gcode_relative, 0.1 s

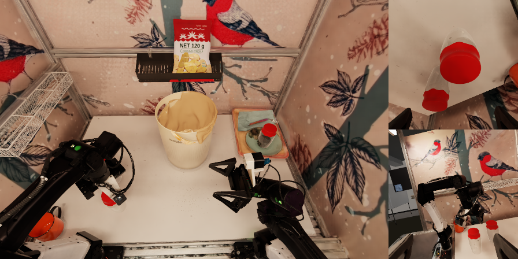R 117 -113 363, 5 95 29, 98 1 -20, 93. L 200 260 201, 19 18 -97, -71 70 -1, 93. Camera -127 -40 841, 67 -3 -74, -3 -100 1

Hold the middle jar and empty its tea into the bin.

T1 G91 G1 X0.0 Y0.0 Z0.0 A0.0 B0.0 C0.0 S93.9
T2 G91 G1 X0.0 Y0.0 Z0.0 A0.0 B0.0 C0.0 S94.0
